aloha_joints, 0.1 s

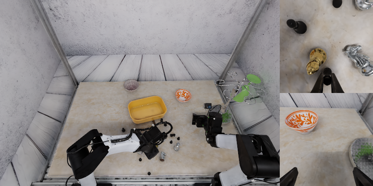R joints -1 89 25 34 3 -1, 392 -319 81, 88 -7 -48, -5 -100 5, 96. L joints -58 100 55 -26 0 0, 197 -4 26, 18 -28 -94, -84 -54 0, 12. Camera -122 55 887, 66 1 -76, 0 -100 -1
[-1.011, 1.739, 0.965, -0.446, 0.006, -0.001, 0.12, -0.021, 1.553, 0.442, 0.598, 0.052, -0.012, 1.00]

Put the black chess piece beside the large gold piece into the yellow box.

[-1.008, 1.716, 0.998, -0.505, 0.007, 0.002, 0.00, -0.021, 1.553, 0.442, 0.598, 0.052, -0.012, 1.00]
